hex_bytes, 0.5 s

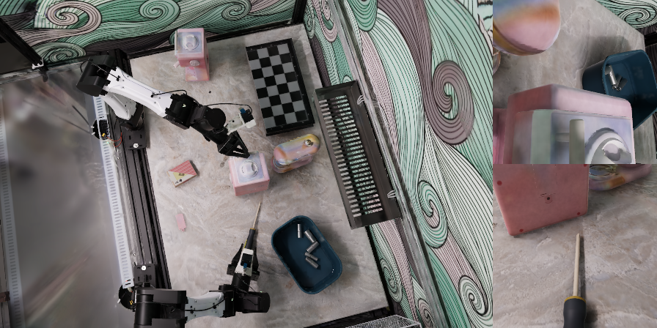R 7 1334 38, 21 34 92, 97 2 -23, 39. L -5 1211 332, 75 53 -40, 15 -72 -68, 28. Camera 1417, 0 97 24, 100 0 0

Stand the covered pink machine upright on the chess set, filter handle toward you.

80080080080080080091B7EE7EE826800800800E47
